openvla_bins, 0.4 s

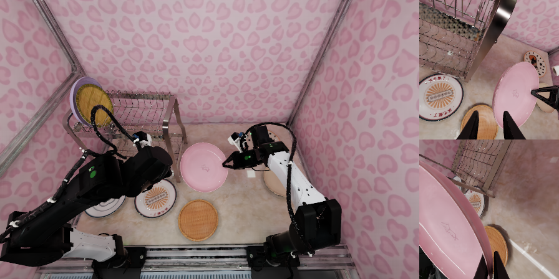R 67 103 779, -76 28 58, 63 11 77, 6. L -152 76 616, 15 -15 98, 92 -34 -20, 30. Camera 890, -1 -64 -77

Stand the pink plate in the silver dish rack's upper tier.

128 128 129 128 129 128 0 147 142 134 119 135 123 80
